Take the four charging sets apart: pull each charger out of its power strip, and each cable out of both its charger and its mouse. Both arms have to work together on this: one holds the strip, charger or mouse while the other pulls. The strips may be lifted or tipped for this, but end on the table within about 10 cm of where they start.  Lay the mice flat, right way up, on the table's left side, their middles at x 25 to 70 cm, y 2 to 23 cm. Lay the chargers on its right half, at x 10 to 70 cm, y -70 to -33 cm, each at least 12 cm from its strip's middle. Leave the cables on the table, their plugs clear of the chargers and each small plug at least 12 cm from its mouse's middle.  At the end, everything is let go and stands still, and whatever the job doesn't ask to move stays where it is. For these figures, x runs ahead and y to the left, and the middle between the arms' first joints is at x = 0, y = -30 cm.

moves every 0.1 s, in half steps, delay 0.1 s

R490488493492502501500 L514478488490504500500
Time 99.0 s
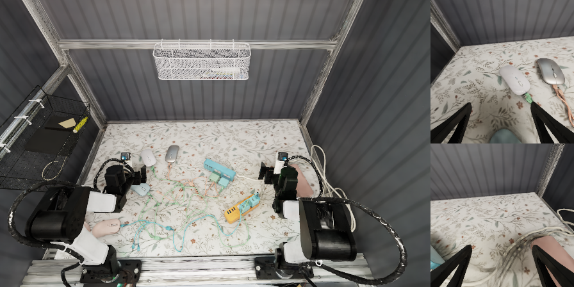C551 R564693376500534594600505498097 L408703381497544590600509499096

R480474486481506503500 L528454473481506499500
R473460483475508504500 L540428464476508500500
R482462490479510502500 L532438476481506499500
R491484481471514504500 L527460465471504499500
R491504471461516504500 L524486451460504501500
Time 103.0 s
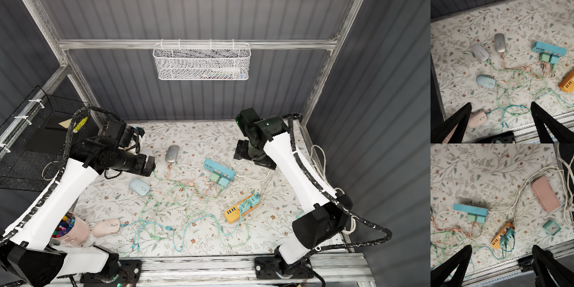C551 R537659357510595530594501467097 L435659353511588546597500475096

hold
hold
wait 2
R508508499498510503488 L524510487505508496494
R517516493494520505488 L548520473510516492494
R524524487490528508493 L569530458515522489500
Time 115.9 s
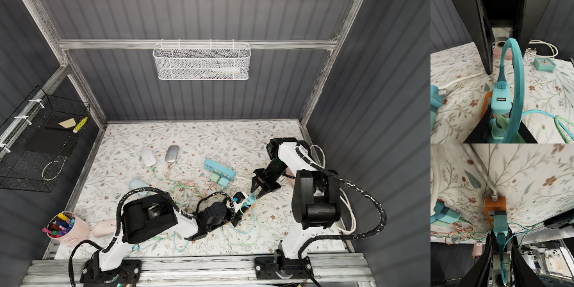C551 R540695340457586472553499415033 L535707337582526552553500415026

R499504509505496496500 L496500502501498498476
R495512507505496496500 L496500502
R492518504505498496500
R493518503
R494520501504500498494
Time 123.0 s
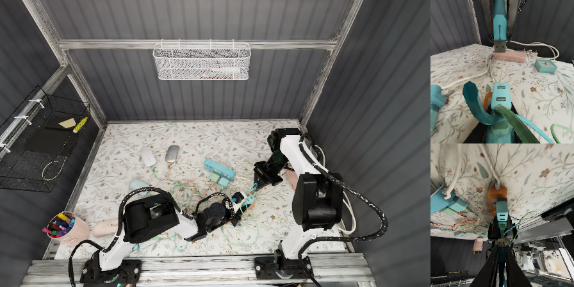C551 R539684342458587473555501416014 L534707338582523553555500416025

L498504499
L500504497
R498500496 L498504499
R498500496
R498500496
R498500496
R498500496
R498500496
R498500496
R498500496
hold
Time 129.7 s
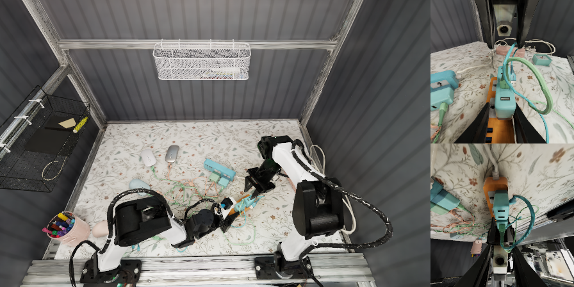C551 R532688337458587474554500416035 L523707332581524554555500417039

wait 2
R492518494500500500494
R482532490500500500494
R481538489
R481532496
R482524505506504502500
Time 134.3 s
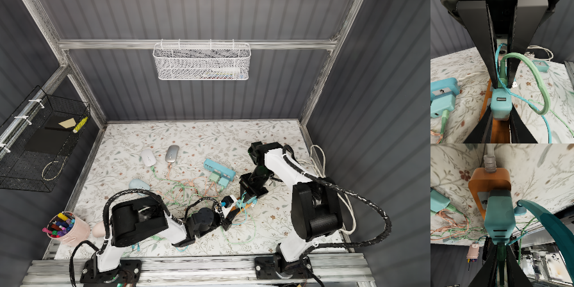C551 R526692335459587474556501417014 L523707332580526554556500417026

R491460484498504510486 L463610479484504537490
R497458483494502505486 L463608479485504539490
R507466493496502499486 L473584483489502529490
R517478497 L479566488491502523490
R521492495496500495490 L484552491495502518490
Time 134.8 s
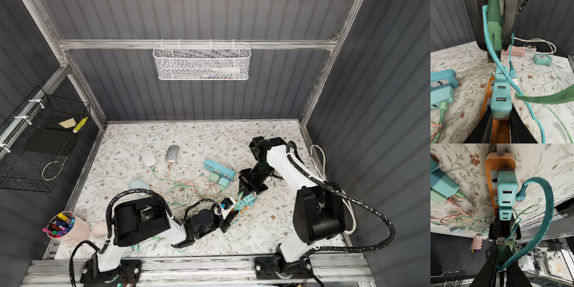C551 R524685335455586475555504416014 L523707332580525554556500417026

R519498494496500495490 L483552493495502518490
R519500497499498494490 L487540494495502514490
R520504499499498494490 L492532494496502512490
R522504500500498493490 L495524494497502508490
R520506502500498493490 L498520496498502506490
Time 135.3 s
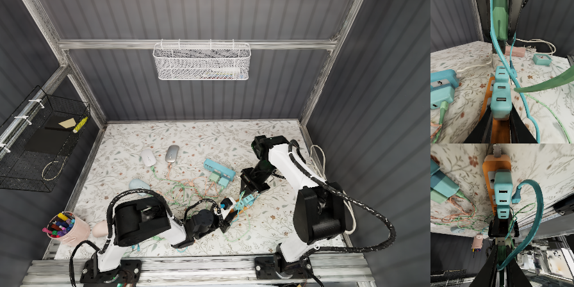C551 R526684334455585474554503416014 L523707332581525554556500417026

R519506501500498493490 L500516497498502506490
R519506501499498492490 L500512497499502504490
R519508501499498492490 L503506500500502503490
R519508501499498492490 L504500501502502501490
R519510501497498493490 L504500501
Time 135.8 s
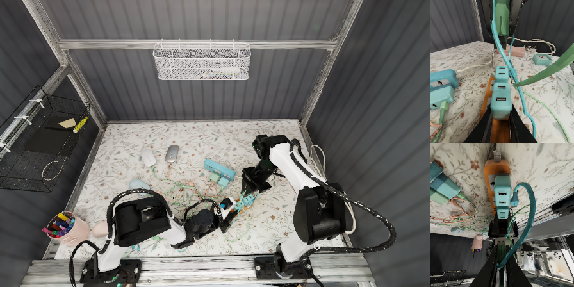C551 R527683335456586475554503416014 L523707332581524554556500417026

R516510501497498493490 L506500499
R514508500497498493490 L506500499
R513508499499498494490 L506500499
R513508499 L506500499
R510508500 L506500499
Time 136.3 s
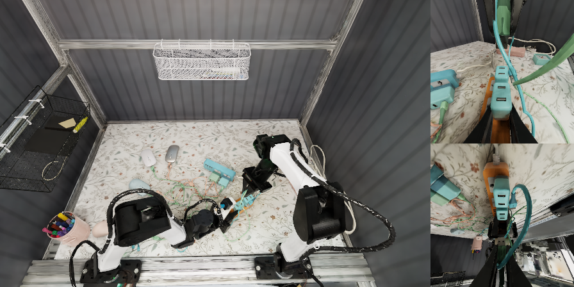C551 R528684335457587475555502416014 L523707332581524554556500417026

R508508499 L506500499
R504506498 L506500499
R502504497
hold
hold
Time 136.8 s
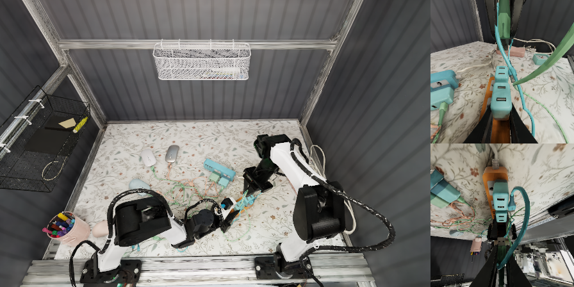C551 R529684335459587474555502417014 L524707332581524554555500417026

hold
hold
hold
R509516472 L500500500498500499536
R519528448 L498500499498500499536
R525534437 L500498500500500497530
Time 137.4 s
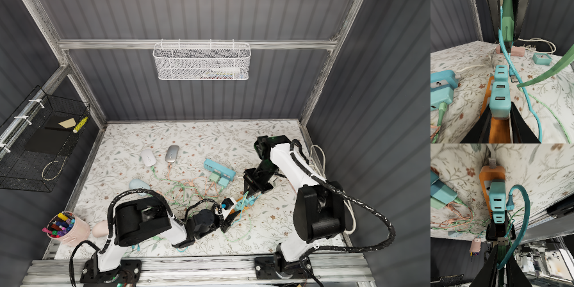C551 R531688331459586470555497416014 L524709331581527552554501416059

R522536447509500501490 L500486503502498494500
R520546458513498502490 L499486504502498494500
R517544473512498501490 L499486504502498494500
R512552486512498501490 L499488504502498494500
R507558500513498502490 L499488504502498494500
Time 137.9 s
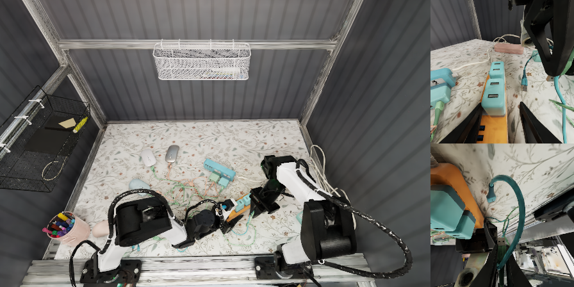C551 R535696319459586469554495416014 L524709331581527552554501416060

R508568503513498502490 L486486500497498500507
R507570507513498502490 L473482496491498509507
R504560515513498502490 L464482492488498514510
R501554516513498502490 L463476494487498515506
R501544516512498501490 L468474497489498512508
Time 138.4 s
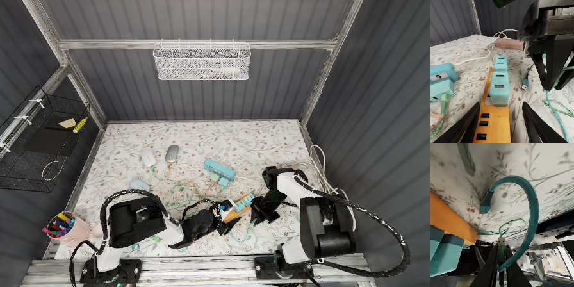C551 R537709316458586469554496416014 L519709330579535551554501416072

R501536516512500501490 L471474499490500510505
R501524516510500500522 L474476499491500509506
R500514514510500500522 L477474498493500507500
R501508513507498500519 L481472496494500505505
R500504510 L482472497495500504500
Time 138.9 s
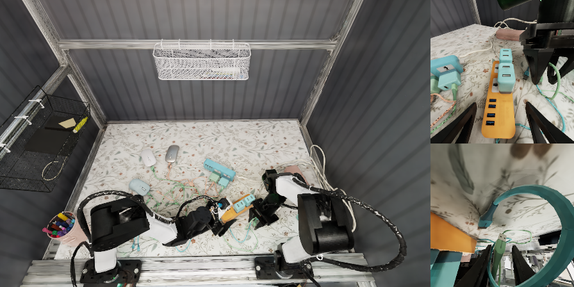C551 R537713317458586472554499416035 L515709329575545549554502416081

R500504507 L484470499496498502500
R500504507 L484472501494498501500
R511476515 L489470502
R525450520 L490468503497498498500
R533428526 L492468504
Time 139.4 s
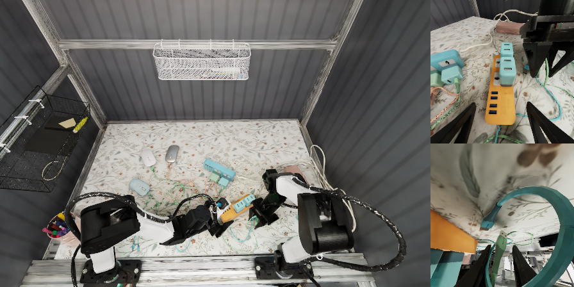C551 R538711318458587473554500416035 L512709328572551547554501416083

R533418530501498498500 L495468504
R530414523 L498466506502500494500
R528418519497496498500 L499466504503500492500
R517430531497498493500 L501474506502498494500
R506444543497498490500 L503484507501498496500
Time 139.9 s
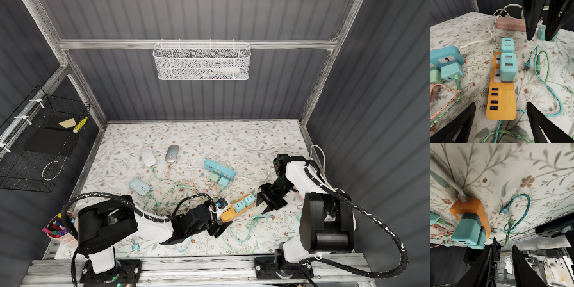C551 R544697329459589479553504416035 L511710327571552546554501416083

R499454553498498489500 L504494508500498497500
R494462561499500487500 L504508508497498500500
R493470559499502487500 L507516507496498502500
R492476553499504487500 L507522507
R494482540500504490500 L510516507496500502500
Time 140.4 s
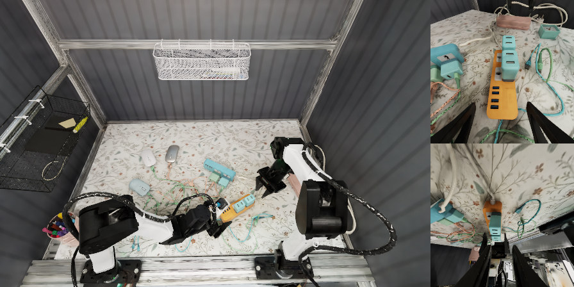C551 R544691342465592481555504417035 L510713327570555546554501416083

R490498518494504498500 L513506509
R489508502490504503500 L515500510498500499500
R487516494489502509500 L515500510
R487516494490502510500 L513500509
R483516493492502511500 L511500508
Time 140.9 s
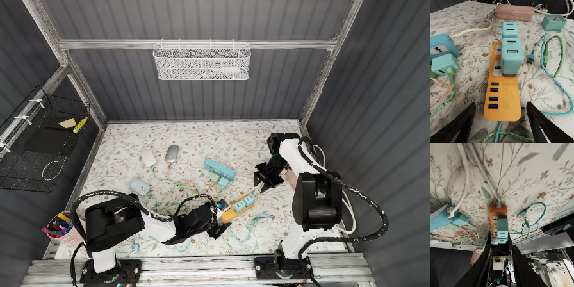C551 R543693344465591478555500416035 L510716327568558545554501416083

R483516496492502511500 L513498509500498497500
R484516499494502513500 L513498509
R484516499495500514500 L515496510500498497500
R486512500496500512500 L513494509
R487506501499502509500 L513494509
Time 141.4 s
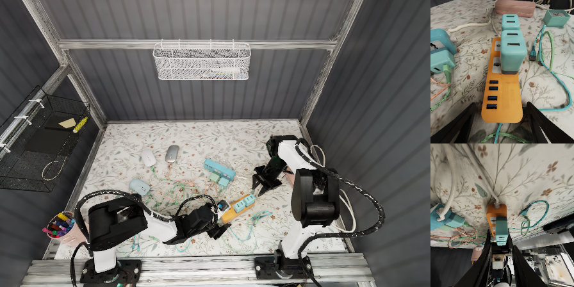C551 R541696343461589474555499416035 L510718327568559544554501416083

R489500502500502507500 L511494508
R492498501498502506500 L511494508
R493498500498502506500 L511492508
R493498500 L511492508
R493498500 L507494507
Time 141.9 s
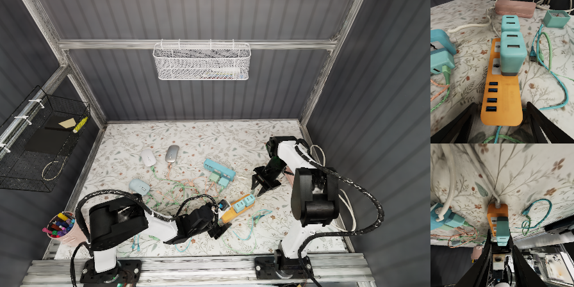C551 R541696344460588474554500416035 L511717328568558544554501416083

R496500499 L504496505
hold
hold
hold
hold
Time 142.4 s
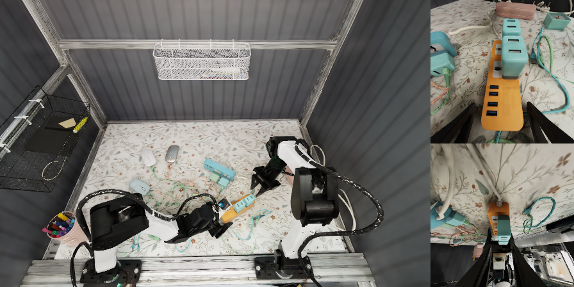C551 R540696344458587474554501416035 L512717328568558544554501416083

R491524491500502500500 L500498500500500500460
R483550483500504500500 L500498500500500500460
R477558481 L500498500500500500460
R474550492503506500500 L500498500500500500460
R478536500507504497500 L500498500500500500460
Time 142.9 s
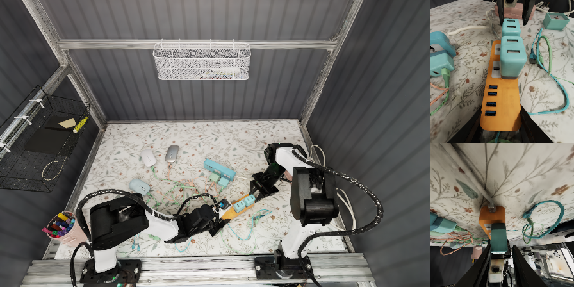C551 R538704339457586472553499415035 L512717328569558544554500416049

R482530502507504497500 L500498500500500500460
R488518504506504499500
R493508507
R494500508
R495498507
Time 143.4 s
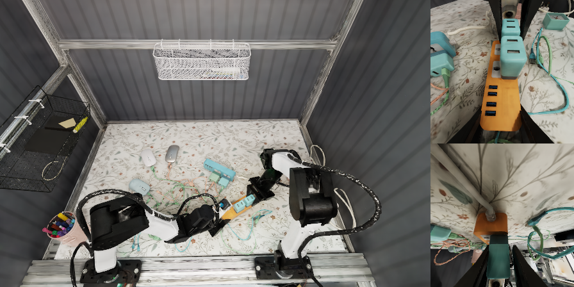C551 R536708339457586474552500415035 L512717328569558544554500416049

R495498504
R496498502
R496496502
R497496500
R497496500
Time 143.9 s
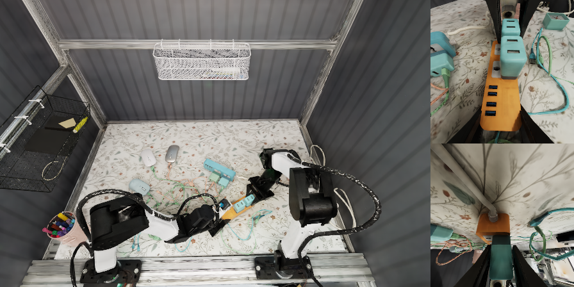C551 R536709339457587474551500414035 L512717328569558544554500416049

hold
R500496500501500498465
R500496500501500498465
R502498501503498500475
R502498501503498500475
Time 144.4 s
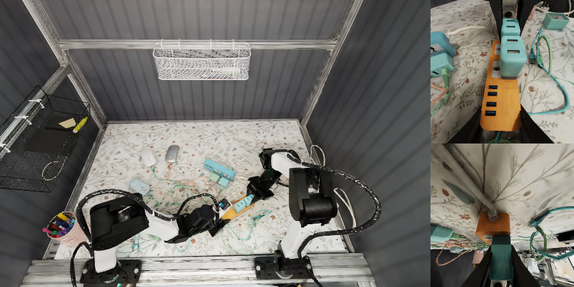C551 R535708339457587475551500414026 L512717328569558544554500416049

R502498501501498498475
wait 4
R502486501
R502472501
R502472501
R500466500
R498464499 L496508499
R498464499 L496510499
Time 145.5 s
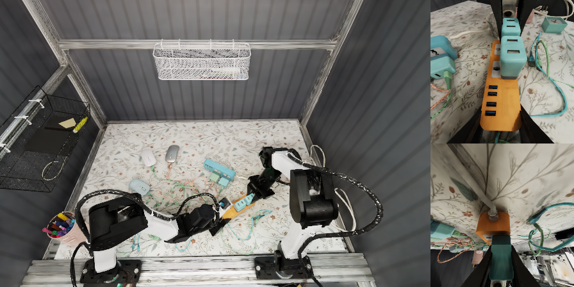C551 R536706340459588475552500414026 L513715329570556544554500416049

R497468498 L494512498
R495468497 L492516497
R493466495498502506490 L491520496497500505490
R493462495498502506490 L489520495497500508490
R492458494498502506490 L489520495497500508490
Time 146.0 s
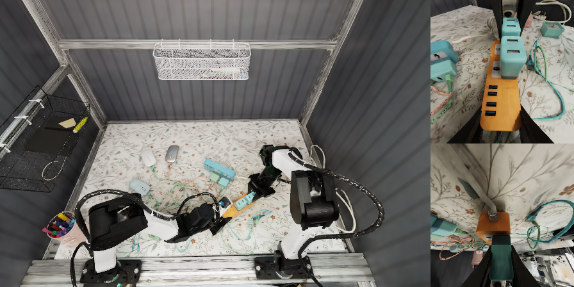C551 R537704340460589476552500415026 L514714329571554545554499416049

R492460494497502508490 L489522495497500508490
R490464493497502508490 L489522495497500508490
R490468493496502509490 L487524494496500509490
R490468493496500509490 L487524494496500509490
R489470492496500509490 L487524494496500509490
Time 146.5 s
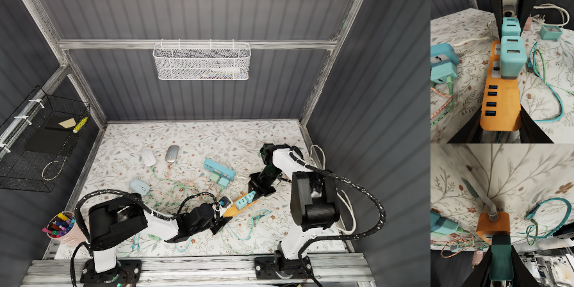C551 R537703340461589476552500414026 L514713329571553545554499416049

R489470492496500509490 L487524494496500509490
R489472492496500509490 L487524494496500509490
R490478490496500509490 L487526491496502509490
R490480490496500509490 L487528491495502511490
R495494494 L493514495
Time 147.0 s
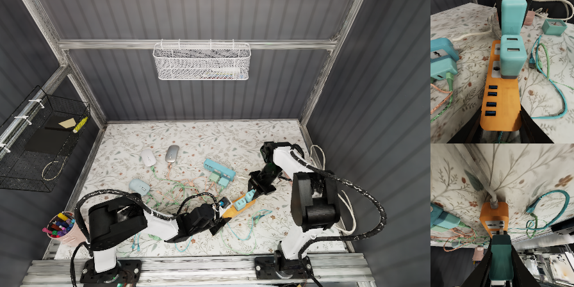C551 R535698340457587476552501414026 L512716329568558545554500416049

R500500500500500500490 L500500500500500500490
R500500500500500500490
hold
R504504505
R506508512505500496490
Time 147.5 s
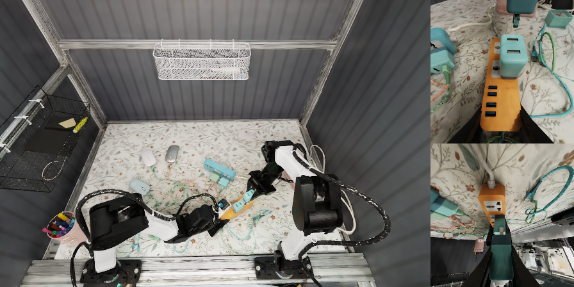C551 R533693337452584473551502414026 L511718328567559544555500416049

R508512513506500495490
R508512513505500493490
R508514513505500493490
R533494530510498490490
R557478545515496486490
R569482551523488477490
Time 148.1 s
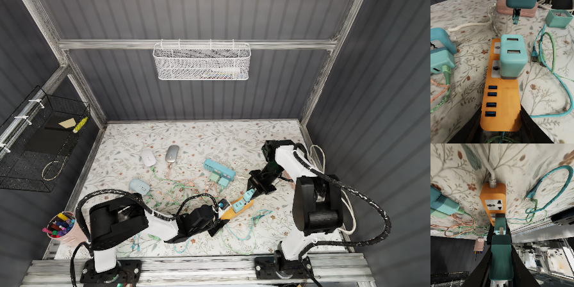C551 R534692339453585476552505415026 L511718328567559544555500416049

R569502538523482467490
R563522525522478462490
R564524530527476458490
R565522543534476458490
R568518550541476458490
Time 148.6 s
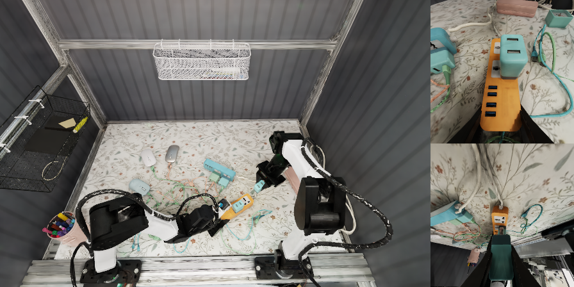C551 R546690347470595488561510422026 L511718328567559544555500416049

R569518551543476457490
R571520552543476457490
R571522555541478455490
R572520558544478455490
R574518562544478455490
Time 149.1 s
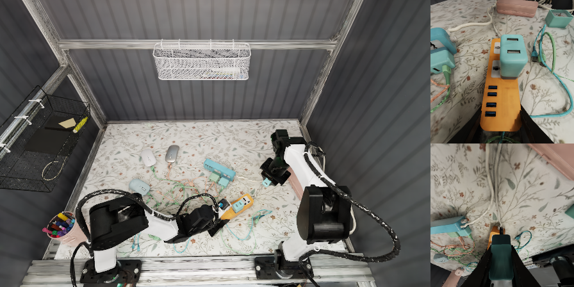C551 R555692353489599506574512433026 L511718328567559544555500416049

R575512564547480454490
R574508569547480454490
R574506569549480454490
R573504570549480454490
R571502569549480454490
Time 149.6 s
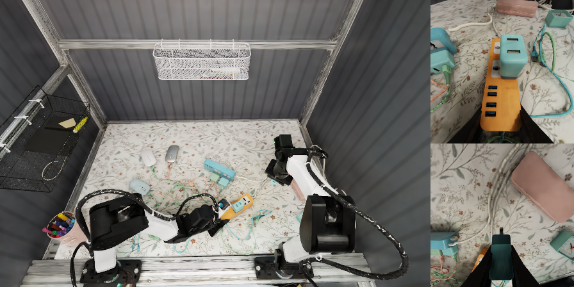C551 R565695359507596527585509447026 L511718328567559544555500416049

R564504569551480458490
R558506567553480459490
R545512558551480465490
R534514556549480471490
R527510553548482477490
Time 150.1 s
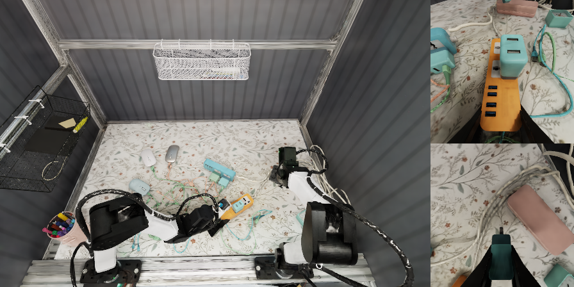C551 R573703364518585549593502463026 L511718328567559544555500416049

R522506549548484480490
R514508546542488485490
R509516543537492489490
R509522540530496492490
R510530534523500494490
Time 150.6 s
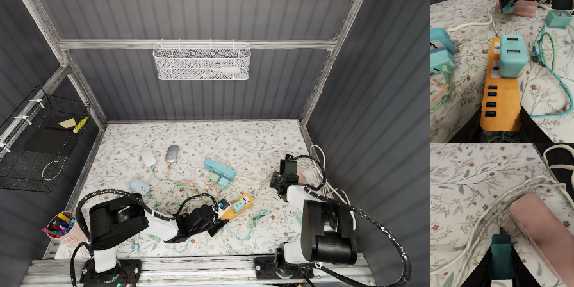C551 R574711367518576562596500472026 L511718328567559544555500416049

R511526530521502495490
R510518527519502497490
R509518519515502496490
R509524509510502497490
R509524501507504497490
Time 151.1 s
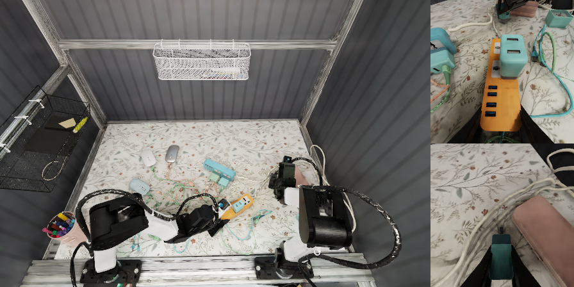C551 R575714371519571568596501472026 L511718328567559544555500416049

R506524495
R507524490498504499523
R505524489498504499523
R505524489497504500520
R506518492
